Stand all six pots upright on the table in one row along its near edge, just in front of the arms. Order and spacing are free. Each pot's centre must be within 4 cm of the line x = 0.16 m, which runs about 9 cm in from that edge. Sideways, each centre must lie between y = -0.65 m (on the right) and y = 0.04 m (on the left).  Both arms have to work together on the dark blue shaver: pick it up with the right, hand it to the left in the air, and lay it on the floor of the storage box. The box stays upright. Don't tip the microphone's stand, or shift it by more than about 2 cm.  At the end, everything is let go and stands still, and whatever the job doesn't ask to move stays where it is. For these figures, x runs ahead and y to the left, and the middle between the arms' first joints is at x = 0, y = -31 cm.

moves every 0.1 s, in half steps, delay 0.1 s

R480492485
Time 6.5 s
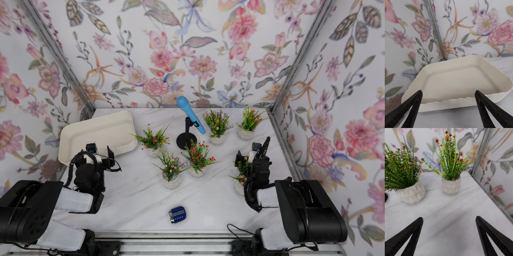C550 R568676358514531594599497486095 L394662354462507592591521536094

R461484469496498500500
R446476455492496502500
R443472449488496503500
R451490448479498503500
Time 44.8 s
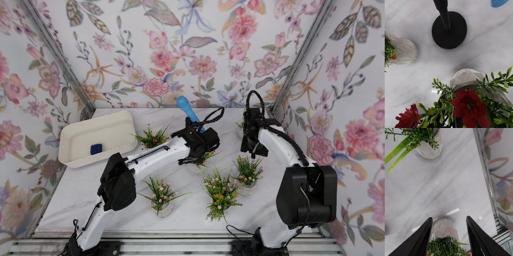C550 R570667354528593524592482465061 L496675352486591540599515501011

R534502588504512500500 L446504479
R543492615512512501500 L427492472
R548488635518512500500 L411476471
R552488644520512500500 L406470473506502495490
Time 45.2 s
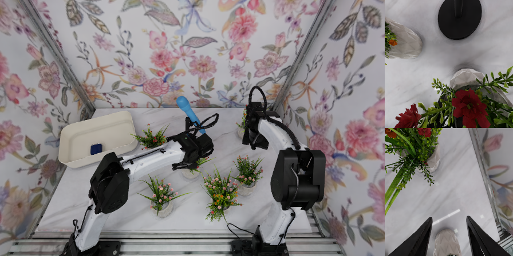C550 R576670367529593523589482459061 L488679347482591537598519501011

R547492637520510500500 L396478471506502495490
R541498625520508500500 L389488466505504496490
R529510590511506499500 L374496462503504496490
R520520570506504499500 L365498462503506496490
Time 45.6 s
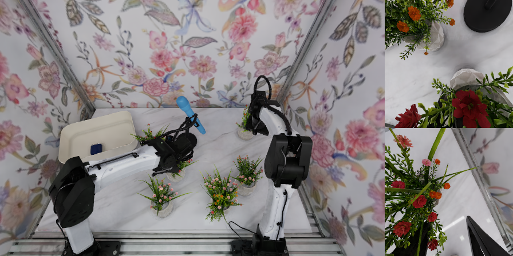C550 R584672389531591529587485452061 L469676341483591538598517503011

R512528550500502500500 L365498457503506496490
R507534534496500502500 L366498450504508498490
R505534524494500501500 L385500430504510498490
R506532522 L399502412502510499490
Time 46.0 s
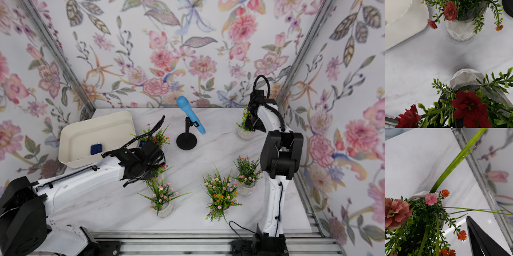C550 R586678397532591528586485451061 L445676332484591538599516505011

R502528514494500501500 L428504393500510500490
R502526508 L444506380498508501490
R502522504494500501460 L459516389495506503490
R502530499492500502460 L469526402492502506490
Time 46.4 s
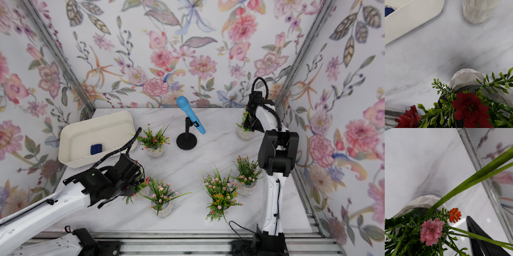C550 R586682399531591527586485451052 L434674317488590542599512501011

R502532499492500502460 L473536438493496508490
R499534494492500502479 L479542464493494508490
R498534492490500502490 L479542483497494508490
R498536492490500502490 L486538493499496507490
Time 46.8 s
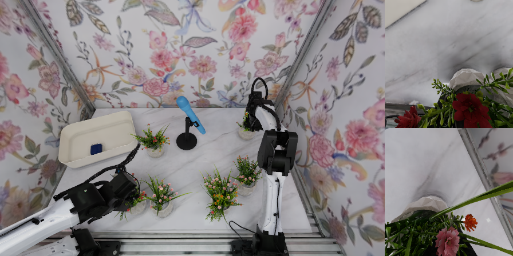C550 R586683400532591527586484451011 L432678307489591540599513499011

R498526492490500502490 L491528500502496504540
R498516492492500502490 L493518503502498504540
R498494492495500503490 L492506502502498504535
R498472492496500502490 L489502496499500507507
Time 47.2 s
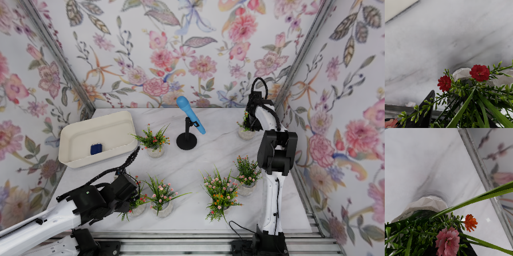C550 R586683400532591526586484451011 L432680307489591540599512501051

R498456492499500503490 L488480493497500508500
R498440496503500501490 L488458493497500508500
R499444503507500501490 L488440493496500506500
R499452507509500500490 L484438490497500508500
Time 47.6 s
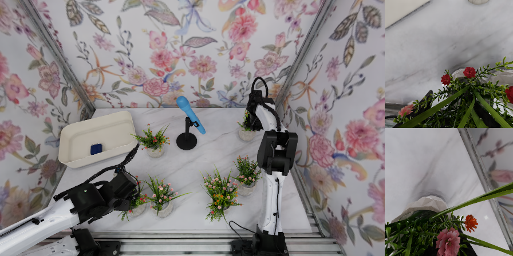C550 R586681398532592523586483452011 L432675308489590542599511501056

R499462507509500500490 L478454490493500510500
R500462509509500500490 L476468491491500513500
R500462509509500500490 L475486516488494512500
R500462509509500500490 L475498541485490511500
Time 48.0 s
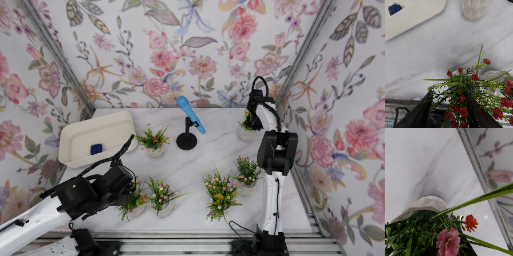C550 R586680398532592523586482452011 L432666309490590543600510502056

R501462511510500502490 L476508580478478506500
R500466509509500500490 L483516605474470501500
R499474507507500501490 L490516629473468495506
R499480503 L495518635476468491506
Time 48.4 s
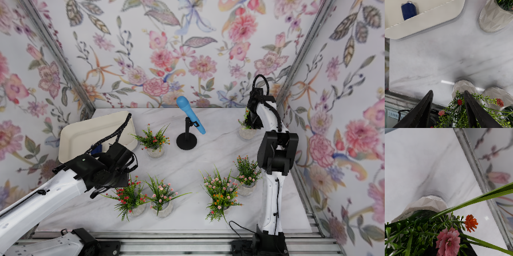C550 R586678399532592524586483451011 L427665323480593532597514519057

R499482503 L495512626481474491500
R499482503 L494514615481478493500
R499486503 L493518580482488495500
R499494503 L491520553483494497500
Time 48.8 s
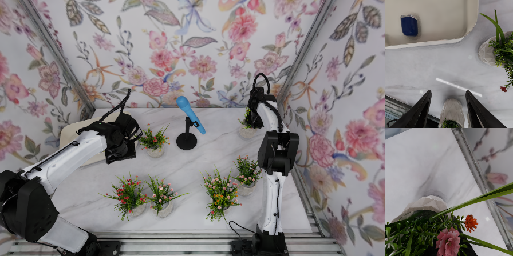C550 R586676399532591526586484451011 L427665348480595524593511534061

L493520514484498499500
R499506498 L496518495485502501500
R499506498 L497520484486502502500
R499506498 L496520482486502502500
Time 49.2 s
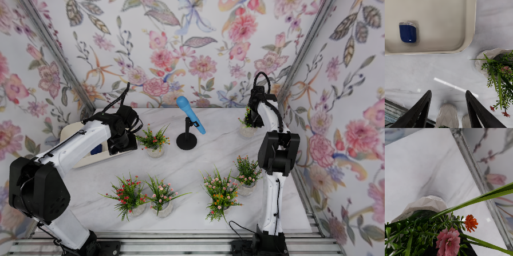C550 R586675399531591527586485451011 L426665354481596522592510537061

R499506498 L497520484487502501500
R499506498 L498520486487504501500
R499506498 L499518487489502501500
R500506500 L498514490492502502500
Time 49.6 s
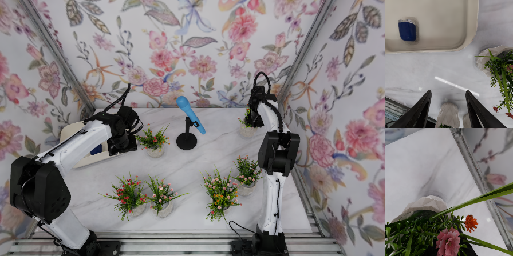C550 R586675399531591527586485451011 L426666353480596519592512537061

R499506498 L497508493
R500504500 L497504495
R500506500 L498502496
R500504500 L499504498
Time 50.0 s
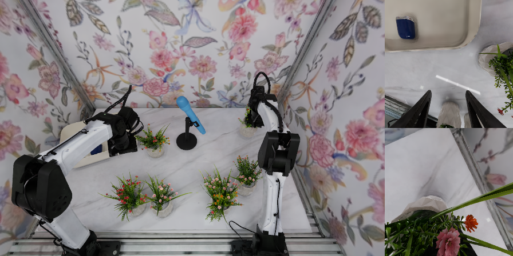C550 R586675399531591527586485451011 L426667352480597517593513536061

R500504500
R500504500
R500504500
hold
R500504500
R500504500
hold
R483502488 L516500519502504499500
R467500476500498500490 L532502540504506498500
